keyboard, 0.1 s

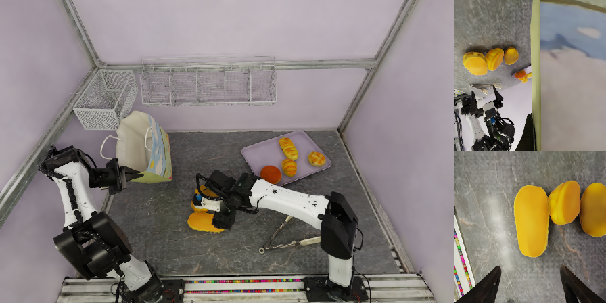R -30 767 335, -32 94 6, 17 0 98, 73. L -301 627 420, 65 60 47, -25 -42 87, 2. Camera 881, 0 77 64, 100 0 0

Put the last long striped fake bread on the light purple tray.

R> a6 f8 w2 z21 L> x2
